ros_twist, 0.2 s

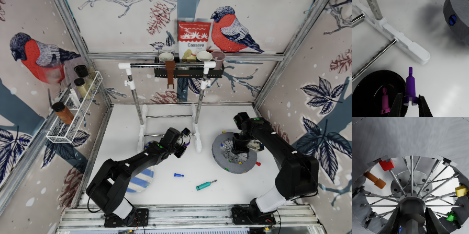R 297 -259 130, 1 1 -100, -99 16 -1, 32. L 323 27 122, 45 -55 -71, -74 -67 5, 18. Camera -93 87 894, 63 -2 -77, -1 -100 1

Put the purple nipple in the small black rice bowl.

right_twist: {linear: {x: 0.000, y: 0.000, z: 0.000}, angular: {x: 0.00, y: 0.00, z: 0.00}}
right_gripper: {position: 0.000}
left_twist: {linear: {x: 0.029, y: 0.048, z: 0.004}, angular: {x: 0.17, y: 0.10, z: 0.22}}
left_gripper: {position: 0.000}
